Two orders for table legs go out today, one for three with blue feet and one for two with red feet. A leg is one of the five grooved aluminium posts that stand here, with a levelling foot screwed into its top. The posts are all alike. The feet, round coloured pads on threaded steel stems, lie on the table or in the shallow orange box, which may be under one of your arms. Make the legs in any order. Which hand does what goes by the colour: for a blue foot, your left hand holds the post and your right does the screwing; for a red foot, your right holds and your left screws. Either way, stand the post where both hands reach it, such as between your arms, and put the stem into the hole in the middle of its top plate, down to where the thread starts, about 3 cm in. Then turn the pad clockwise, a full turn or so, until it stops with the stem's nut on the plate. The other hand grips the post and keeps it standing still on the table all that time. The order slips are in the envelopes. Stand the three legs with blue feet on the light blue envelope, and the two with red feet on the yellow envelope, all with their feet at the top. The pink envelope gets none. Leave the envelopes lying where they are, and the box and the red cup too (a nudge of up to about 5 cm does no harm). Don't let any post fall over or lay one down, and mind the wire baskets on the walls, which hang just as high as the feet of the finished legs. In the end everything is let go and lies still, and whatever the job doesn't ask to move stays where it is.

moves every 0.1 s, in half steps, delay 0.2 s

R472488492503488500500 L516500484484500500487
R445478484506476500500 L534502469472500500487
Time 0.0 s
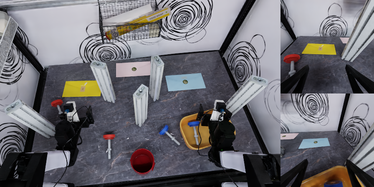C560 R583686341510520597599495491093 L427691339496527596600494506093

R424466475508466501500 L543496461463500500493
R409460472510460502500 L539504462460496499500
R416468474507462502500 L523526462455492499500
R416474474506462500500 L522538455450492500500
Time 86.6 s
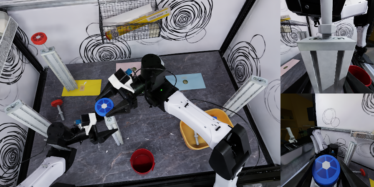C560 R472620305419499441441498581058 L477657309594498535535500406061

R500506500 L500506500
R500506500 L500506500
R500506500 L500506500
R500506500 L500506500
R500506500 L500506500
R500506500 L500506500
R500506500 L500506500
R500506500 L500506500
R500506500 L500506500
R500506500 L500506500
R495504509499516498490 L500506500
R490504519499532498490 L500506500
R490502522499548498490 L500506500
R490502522499556498490 L500506500
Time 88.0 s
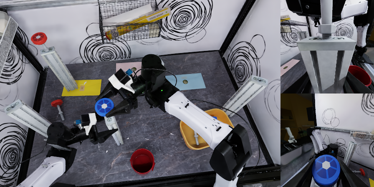C560 R472620305418499443443498582058 L477657309594498535535500406061

R491502523497560500490 L500506500
R493500526497562500490 L500506500
R495500528497562500490 L498506501
R494500531496564498490 L497506503
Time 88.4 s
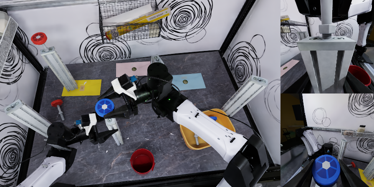C560 R472620305407499463463497593058 L477657308594498534534501406061

R496502532494566500490 L498506504496498501490
R497502534494568500490 L497506505494498500490
R500502534494568500490 L497506505493496501490
R501502536494568500490 L497506505493496501490
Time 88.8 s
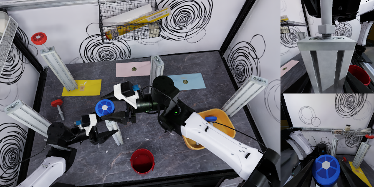C560 R472620305401498489489497599058 L477657308594498533533502406061

R503502534494568500490 L497506505493496501490
R504502533494570500490 L498506507493496501490
R507502533494570500490 L498506507494496500490
R509502532494570500490 L498506507494498500490
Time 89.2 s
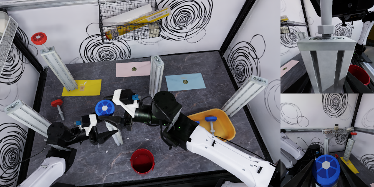C560 R472620305401498517517498599058 L477657307594498533533502406061

R513502531494570500490 L498506507494498500490
R514502530494570500490 L498506507494498500490
R518502527496570501490 L498506504
R519502526496570501490 L498506504
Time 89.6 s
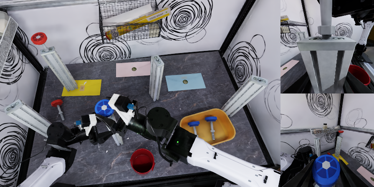C560 R472620306411499545545498589058 L477657308594498533533502406061

R519502526496570501490 L498506507494498500490
R520502527494570502490 L496506508494496500490
R520502527494570502490 L498506510493496501490
R522502526494570502490 L498506510493496501490
